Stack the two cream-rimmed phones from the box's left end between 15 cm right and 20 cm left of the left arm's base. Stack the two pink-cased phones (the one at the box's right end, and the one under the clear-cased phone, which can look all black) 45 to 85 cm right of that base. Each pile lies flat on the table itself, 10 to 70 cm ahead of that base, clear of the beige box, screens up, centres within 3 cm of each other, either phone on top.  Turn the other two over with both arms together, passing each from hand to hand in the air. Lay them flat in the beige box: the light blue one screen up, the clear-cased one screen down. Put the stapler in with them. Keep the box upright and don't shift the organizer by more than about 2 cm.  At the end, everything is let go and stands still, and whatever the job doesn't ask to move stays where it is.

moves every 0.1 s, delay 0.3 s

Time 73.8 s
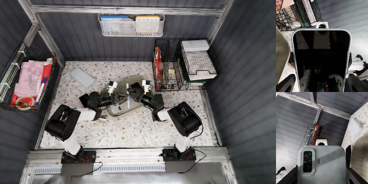C560 R484696369412486545501595532074 L485698361597494522502405468088

L500501501500500500460
L500501501500500500460
L500501500500500500460
hold
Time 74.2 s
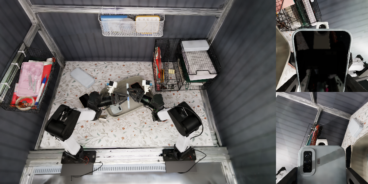C560 R484696369412486545501595532074 L485698361597494522502405468074

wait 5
R500500500500500500516 L493501499
R500500500500500500516 L487501497
R506501497500500500515 L484504498497499505490
R512504495 L482505498496497510490
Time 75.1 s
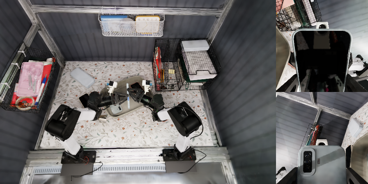C560 R484696369412486545501595532074 L485698361597494522502405468074

R525507488499500497500 L485507502492493518490
R535508482498499494500 L488507505491490524490
R540512478497498485500 L493510510489488531490
R539518477495496476500 L494515515487486536490
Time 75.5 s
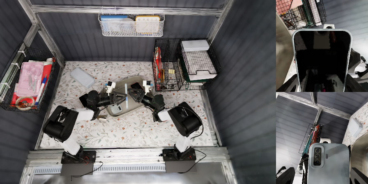C560 R486697368412486545501595532088 L481701362597502524508404473074

R533528477491494467500 L494522512485486538490
R529543477485493459500 L492526507483487538490
R524556478480492455500 L490525504484488534490
R524559478478493453500 L490523504486489530490
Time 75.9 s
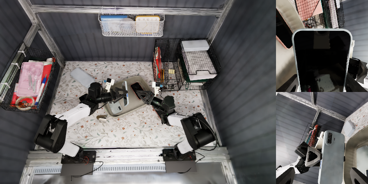C560 R500692363412493547512592537088 L480702368589531535537408486074

R525554476479493455500 L490524505485488531490
R525547474481494459500 L490521507485487533490
R526544473482495459500 L491519511484486536490
R528543472482495459500 L489520511483484538490
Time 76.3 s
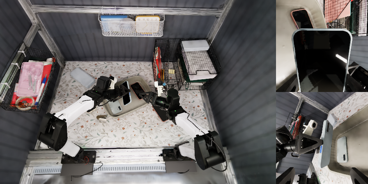C560 R506697361413524544540586532088 L480709372569562537566425505074

R531543471482495455500 L485527509482482541490
R533543470482495452500 L481534504480481543490
R535544468481494448500 L477546498481482540490
R539543467481495447500 L474554494482484536490
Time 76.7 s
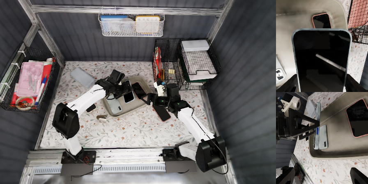C560 R512702358426556538567570526088 L483715379540586533585452522074

R542538469482496448500 L472556488486488526490
R543533470483497450500 L475553487490492518490
R539525474486497459500 L481533489495495510490
R534519477488498467500 L487519493498496506490
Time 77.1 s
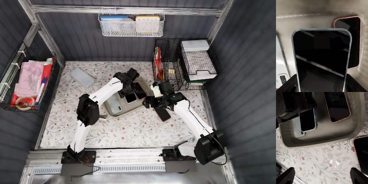C560 R518710353456585528589538525088 L483731383505598521591488539074

R528512481491499477500 L491511498500497504490
R520508485492499484500 L492510498500497504490
R515505488493499489500 L491510496499498504490
R511504489494499492500 L489511494498498505490
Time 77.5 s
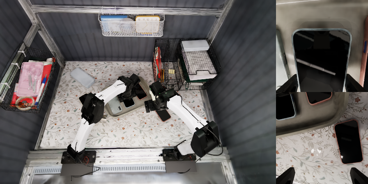C560 R524716349486597519596509525088 L480743381495599515591498543074

R509504489494499493500 L489508493498498505490
R509504488494499493500 L490505493498498505490
R507504489494499494500 L489503494498498504490
R506503491495499496500 L489503493498498505490
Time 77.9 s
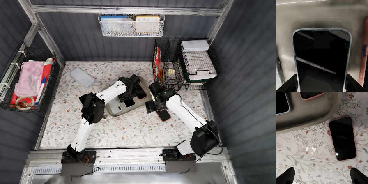C560 R527716348492598518597503525088 L480745382496599516590497543074

R504502494497500497500 L489503493498498505490
R502501497 L489503492498498505490
L490502493498499504490
L493500494498499503490
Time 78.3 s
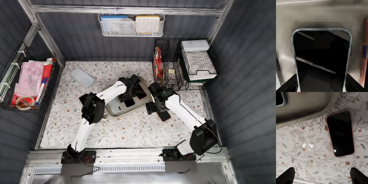C560 R528717346496599514597500525088 L480746382495599516590497543074

L494500495498499503490
L494500495498500503490
L494500495
L495500495
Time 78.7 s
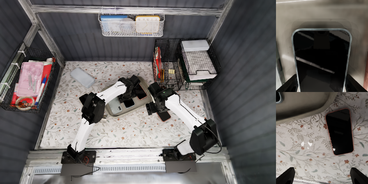C560 R529717345498599513597499526088 L479746382494599516590499544074

L496499497499500501514
L498499500500500500509
L500492501501500499508
L505483505502501497500
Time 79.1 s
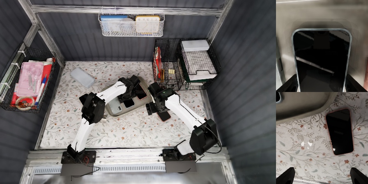C560 R529717345498599513597499526088 L479747381493599516589499545074

L505468504502501497500
L505454504502501496500
L499440499504512495500
L491432492504522494500
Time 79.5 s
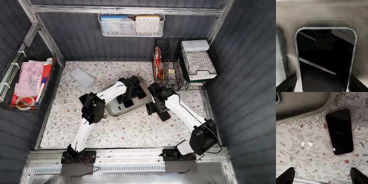C560 R529717345498599513597499525088 L477746380490599514589503545083

R490501501502497501500 L483440483505533494500
R481502502504496502500 L479453480505540493500
R461506503508492503500 L479475480505545492500
R447509505511489504500 L485487485506547491500
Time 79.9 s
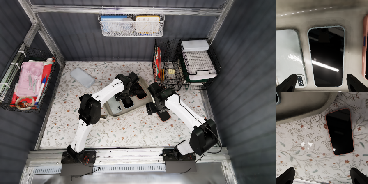C560 R528717346498599513597499526088 L474733378491598515594503535083

R440522507512489505500 L490492489507549489500
R442532509513490506500 L494489491509550487500
R460543510511494505500 L495486492510551486500
R475548509508497503500 L494485492510551486500
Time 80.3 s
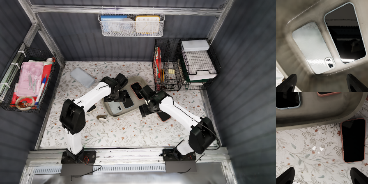C560 R515719345493598520593499537088 L461726366496599514600504497083

R487538510506500503500 L494486491510552486500
R492528510505501503500 L493488489510552487500
R495515507505501503500 L494488488510550487500
R498508505504501502500 L496488489510548487500
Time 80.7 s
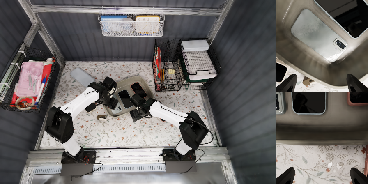C560 R503732345488596525589499545088 L451726358507599513589499454083

R501505502 L496488489509546487500
R503505500 L496490487508545488500
R504506498 L492497483508546488500
R505507498 L490502480507549488500
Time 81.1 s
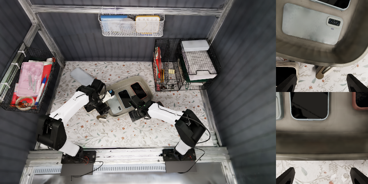C560 R501736348486595529590500545088 L443725352518598509562496422083

R504505498 L491515482507545488500
R502502499 L496524487508540488500
L505524495508529488500
L511519506509519488500
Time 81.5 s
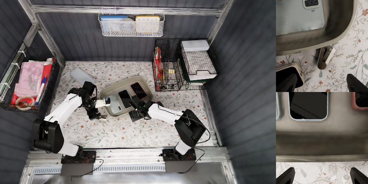C560 R501738348486594530590499544088 L435728344523597501526494404083

L515507516510511489500
L515502517509506489500
L515498516507503490500
L514497513506502490500
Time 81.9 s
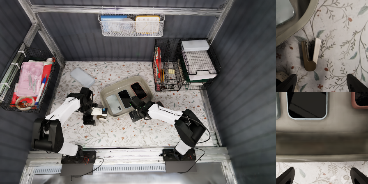C560 R501738348486594530590499544088 L431736338525597493500493400083

L514497512505501490500
L514497511504501490500
L512497509503501491500
L510497506502501493500
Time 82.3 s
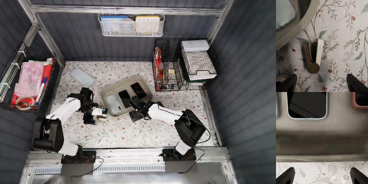C560 R501738348486594530590499544088 L431737339526597495497496400083

L507497503501500495500
L504497502
L502498501
hold
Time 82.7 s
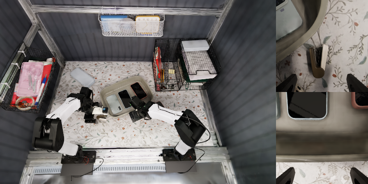C560 R501738348486594530590499544088 L434737341532595498496499400083

hold
hold
R498500504
R496500509
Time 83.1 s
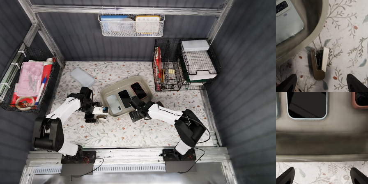C560 R501738348486594530590499544088 L435736341534594498496499400083

R494500512
R492499515
R493497517500498501500
R495497518500497501500
R497498521500495500500
R497499522499493500500
R497499523499491501500
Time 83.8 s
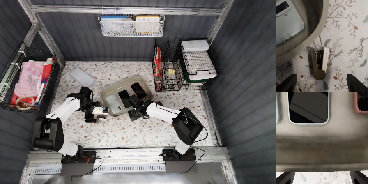C560 R500738350487594530590499544088 L435736342534594498496500400083

R496497527500490502500
R493495532502489503500
R490493533503488504500
R488493533503488505500
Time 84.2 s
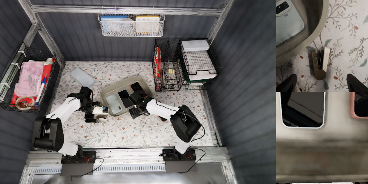C560 R502739354488596527588497548088 L435736342534594498496500400083

R488492532504488505500
R487493531504489505500
R487493530504489505500
R486493528504490506500
